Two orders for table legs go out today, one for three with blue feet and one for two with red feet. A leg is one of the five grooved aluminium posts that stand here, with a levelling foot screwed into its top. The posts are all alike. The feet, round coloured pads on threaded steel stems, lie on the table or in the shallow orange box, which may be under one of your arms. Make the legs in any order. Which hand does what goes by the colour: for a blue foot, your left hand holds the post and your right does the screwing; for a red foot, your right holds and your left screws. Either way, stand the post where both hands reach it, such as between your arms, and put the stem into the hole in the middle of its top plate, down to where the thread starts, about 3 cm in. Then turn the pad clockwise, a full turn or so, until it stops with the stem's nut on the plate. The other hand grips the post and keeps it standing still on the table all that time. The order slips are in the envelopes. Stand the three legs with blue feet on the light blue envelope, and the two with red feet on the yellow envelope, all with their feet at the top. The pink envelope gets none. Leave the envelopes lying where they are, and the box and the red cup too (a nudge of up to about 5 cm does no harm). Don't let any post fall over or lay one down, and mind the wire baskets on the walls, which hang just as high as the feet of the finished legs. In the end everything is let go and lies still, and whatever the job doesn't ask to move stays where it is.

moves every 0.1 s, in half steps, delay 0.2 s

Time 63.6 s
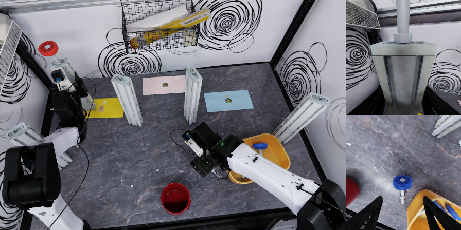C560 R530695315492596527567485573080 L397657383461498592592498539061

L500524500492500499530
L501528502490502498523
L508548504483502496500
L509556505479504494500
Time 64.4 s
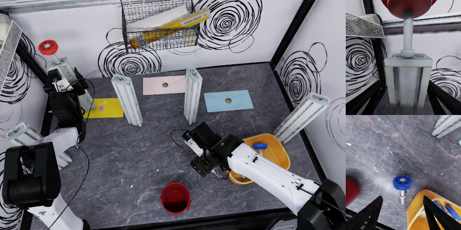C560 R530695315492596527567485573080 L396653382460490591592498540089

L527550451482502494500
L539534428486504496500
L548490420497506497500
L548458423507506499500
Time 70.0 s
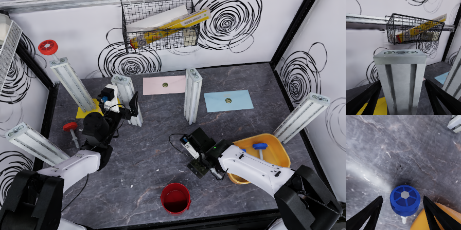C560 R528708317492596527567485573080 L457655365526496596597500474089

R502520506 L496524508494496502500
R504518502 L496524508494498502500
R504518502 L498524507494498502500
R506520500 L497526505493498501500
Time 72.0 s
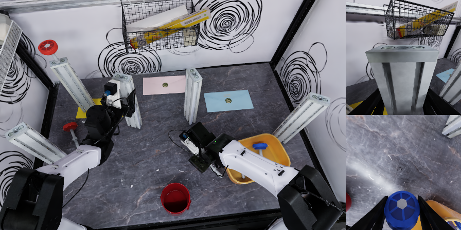C560 R527704318492597524566487574058 L457657368525505597597499475061

R506448508509502498490 L498438491515500496490
R502440514511502501490 L498438491515500496490
R501442517513502503490 L499438493515500496490
R501446517513502503490 L499438496517500496490
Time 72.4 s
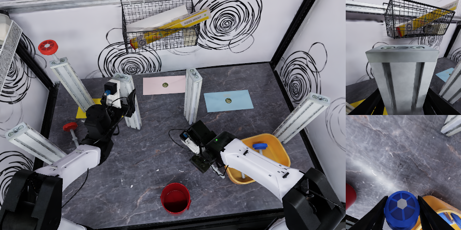C560 R528700316493597522566488574058 L457657368525506597597499475061

R501450517513502503490 L500440497519500495490
R501452517514502501490 L500440500522500495490
R500452518514502501490 L500440500522500495490
R500452518514502501490 L500440500520500496490
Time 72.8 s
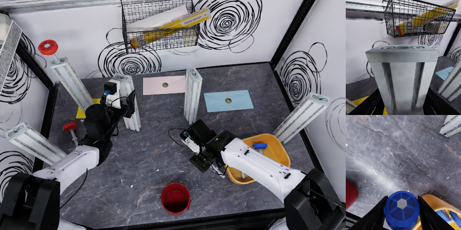C560 R528699316493597521566489574058 L457658367525509596597499475061

R499458517513502503490 L500442500520500496490
R503476510508502501490 L500444500520500496490
R507494505 L501452502517500496490
R506504500 L501462502515500496490
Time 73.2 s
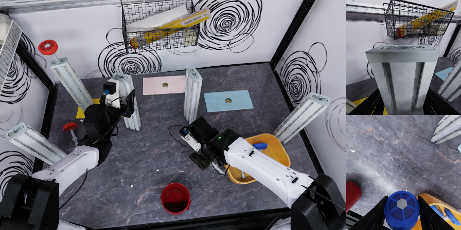C560 R527693318490596526566487574058 L457656367525507597597499475061

R504506502 L501476502510500497490
R501504502 L500488500
R500504500
R500504500
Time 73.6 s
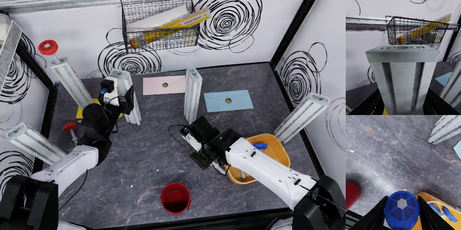C560 R528692318491596527567485573058 L457650368525500597597499475061

R500504500
R500504500 L500504500
R500504500
R500504500 L500504500
R500504500
R500504500
R500504500
R500504500 L500504500
R499504498
R499504498
R499504498
R500504500
R500504500
R500504500
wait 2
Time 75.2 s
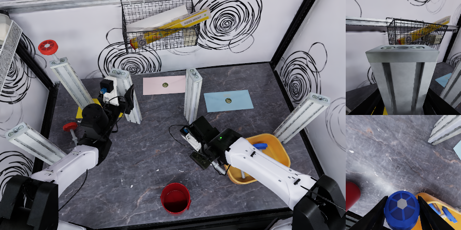C560 R527693318491596527567485573058 L457650368525499597597499475061

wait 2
R492472496507494502490 L506490485498506501490
R483444496512490505490 L510476471498514501490
R471418493520482512490 L517474449498524501490
R459392495528476518490 L523482431498534501490
R462394498530476520490 L524506435494532502490
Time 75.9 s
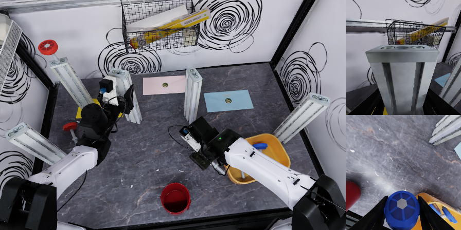C560 R527692318491596527565485574058 L457647366527498596596499473061

R457394499532474523490 L526532434488534505490
R455398499531472524490 L527548433484538506490
R457412499526476522490 L522552442484532506490
R453404500529474528490 L525544437484536506490
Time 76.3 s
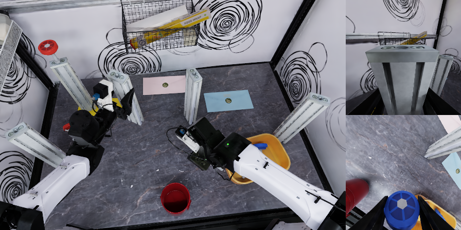C560 R522680316480591537558481579058 L461640356541493591591501459061

R448394500528472534490 L527536430487538503490
R452402501526474531490 L522536439487532503490
R446394498527472535490 L524538433487534503490
R441386498528468539490 L527542430485538504490
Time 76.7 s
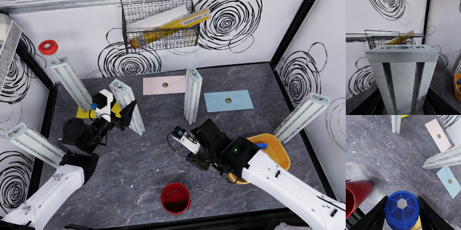C560 R518672315468585542550478584058 L464641346555494583583502445061

R448398497524472535490 L521546444484532506490
R442384496523470540490 L523548437483534504490
R441376495523468543490 L525548430481538505490
R451390497521472540490 L519552442481530505490
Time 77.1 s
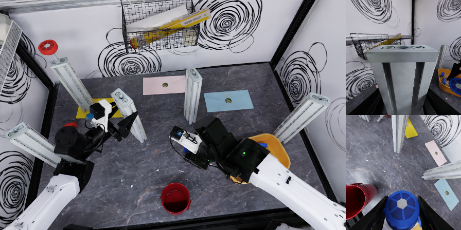C560 R512664314454578542542478588058 L468639336568492573573504432061

R449380496520470543490 L523554437480534504490
R448372494519466547490 L525558430478538505490
R456386498519472541490 L517562446478528505490
R454378495517468546490 L519562439478532505490
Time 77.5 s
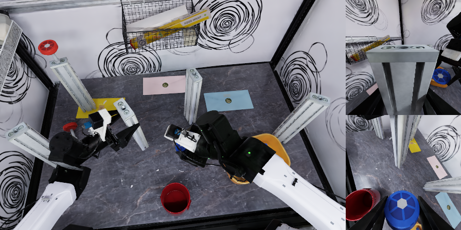C560 R506655313438569537533480592058 L471638327579492561561506421061

R450376490514464548490 L522564432477536506490
R446362488512460552490 L523574428475538505490
R441358489511456553490 L523582428475538505490
R443366485507452552490 L515592453475526505490
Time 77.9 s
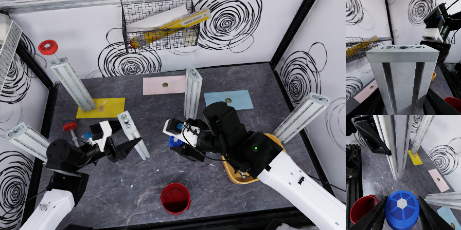C560 R501644313424557530525483595058 L475640316588493547547508412061

R446372483503450550490 L508598478475516505490
R451374479500450550490 L502590493477506504490
R453372475497448549490 L501586504478502502490
R458370472494448549490 L500572506478500502490
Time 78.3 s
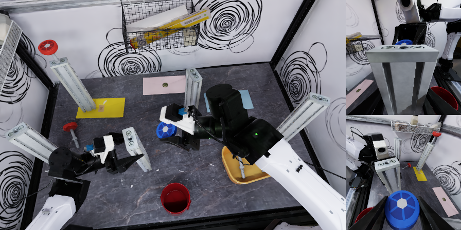C560 R493631313410540514510488599058 L477646308594495535535508407061

R463372471492448546490 L498560507478500502490
R464376470489448543490 L497552505477500504490
R465380467487446540490 L500552506477500504490
R461394463486446536490 L498556507474498503490
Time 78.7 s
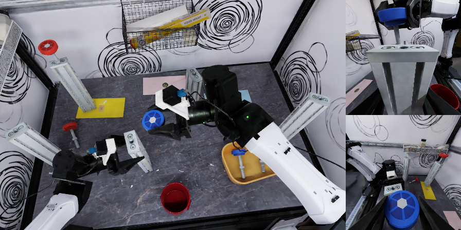C560 R485617313403522492490494599058 L477649308594494534534509406061

R456406456486446530490 L498556507473498505490
R456426454491454523490 L498552507474498503490
R455440449496458517490 L498542507478498502490
R477452457502472512490 L498530504484498503490
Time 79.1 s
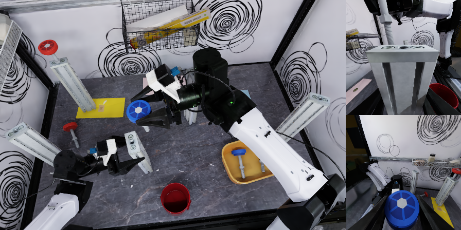C560 R478607312405506469469501595058 L477652308594495533534506406061

R494458471505484509490 L498518504490498501490
R507466481505492509490 L497506503
R508470485506494508490
R507472486505496506490
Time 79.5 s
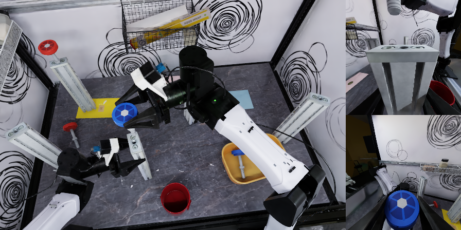C560 R472604308409501458458503591058 L477656308594499534534499406061

R505478488505496506490
R503492487505490506490 L502502499
R498504486504484505490 L502506499
R494518487503482503490 L502508499
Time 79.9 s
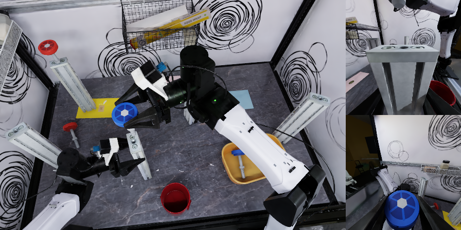C560 R473603308410500456456502590058 L477656308594499535535499406061

R491524492500486500490 L502504499
R490530498499486498490 L502504499
R492530499499488498490 L502506499
R494530500499488498490 L502506499
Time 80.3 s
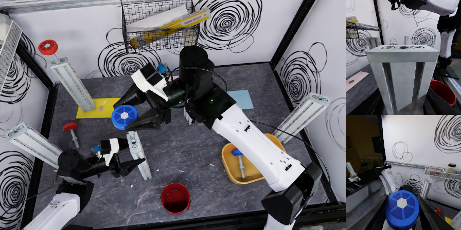C560 R473603306414499449449498586058 L477657309594499535535499406061

R496530501497488497490 L502508499
R496528501497492497490 L502508499
R494528502497492497490 L502508499
R495528504497492497490 L502508496
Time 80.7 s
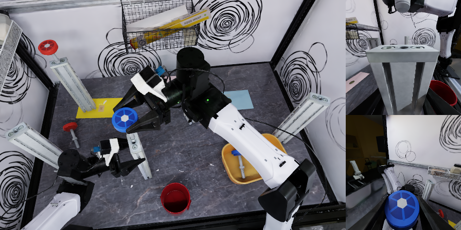C560 R473605305417499444444497583058 L477657309594499535535499406061

R495526504497494497490 L502508496
R494522505 L500508497
R494516505 L502508499
R494514505 L502508499
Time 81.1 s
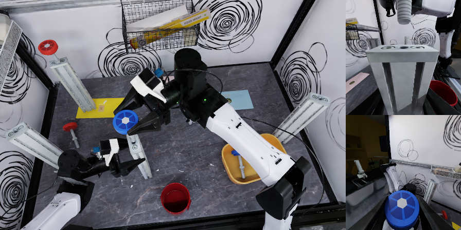C560 R473607305419499441441498581058 L477657309594498535535500406061

R494514505 L502508499
R494514505 L502508499
R494512505 L502508499
R495510504 L502508499
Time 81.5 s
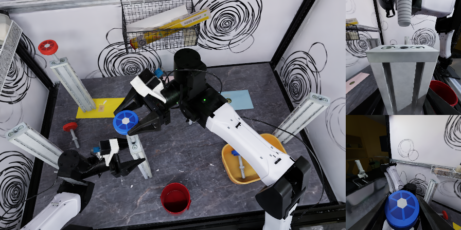C560 R473608305420499440440498580058 L477657309594498535535500406061

R497506503 L502508499
L499508498
L499508498
L499508498
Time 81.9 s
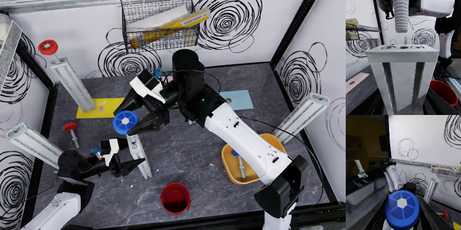C560 R472609306420499440440499580058 L477657309594498535535500406061

L502508499
L502508499
L502508499
L500506500
L500508500
L500506500
L500506500
L500506500
L500506500
L500506500
L500506500
L500506500
L500506500
R500500497 L500506500
R500498494 L500506500
R500498494 L500506500
R502498496 L500506500
R503498497 L500506500
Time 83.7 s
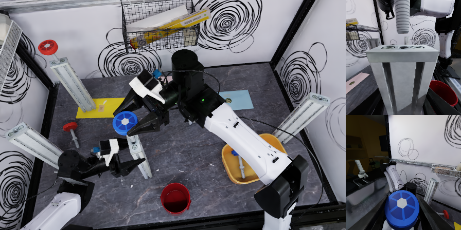C560 R472609305420500440440500580058 L477657309594498535535500406061

L500506500
R503504497 L500506500
R503510497 L500506500
R503512497 L500506500
R503504497 L500506500
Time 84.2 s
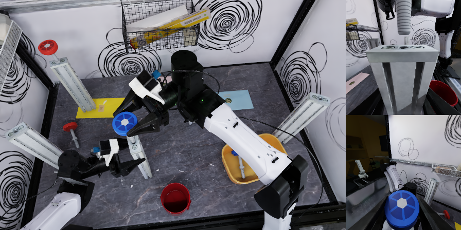C560 R472610305420500440440501580058 L477657309594498535535500406061

R505498496505500506490 L500506500
R506496495505500506490 L500506500
R506498495504500505490 L500506500
R506496492 L500506500
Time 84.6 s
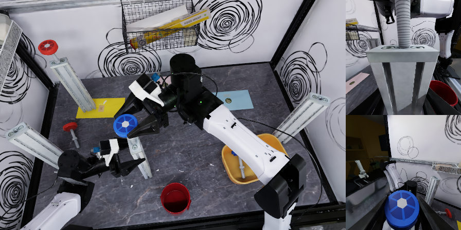C560 R471613306420500440440502580058 L477657309594498535535500406061

R508494491504500505490 L500506500
R508498491504500505490 L500506500
R508500491505500503490 L500506500
R508498491507500505490 L500506500
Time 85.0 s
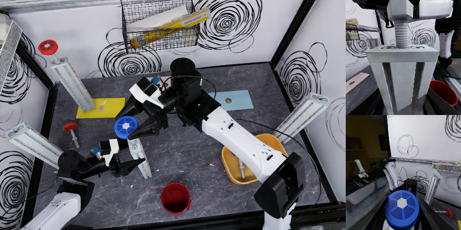C560 R471617306420500440440503580058 L477657309594498535535500406061

R509494489507500505490 L500506500
R508498491507502505490 L500506500
R508502491504502505490 L500506500
R508502491504502505490 L500506500
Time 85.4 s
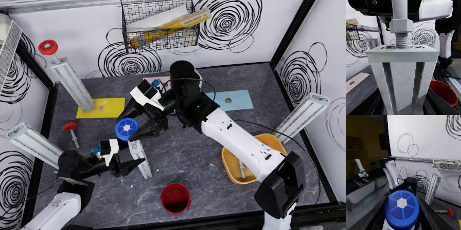C560 R471619306420500440440503580058 L477657309594498535535500406061

R506500492504500505490 L500506500
R506506495 L500506500
R505506496 L500506500
R505506496 L500506500
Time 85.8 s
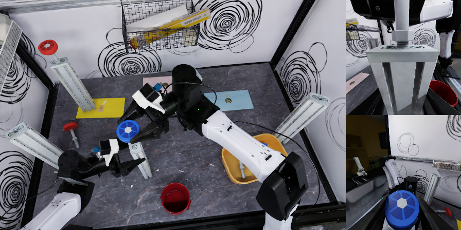C560 R471620305420499440440499580058 L477657309594498535535500406061

R503506497 L500506500
R503506497 L500506500
R503506497 L500506500
R503506497 L500506500
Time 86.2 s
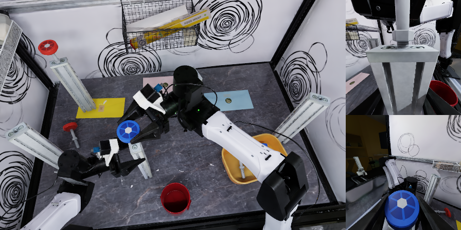C560 R472620305420499440440498580058 L477657309594498535535500406061

R503506497 L500506500
R502506499 L500506500
R502506499 L500506500
R500506500 L500506500
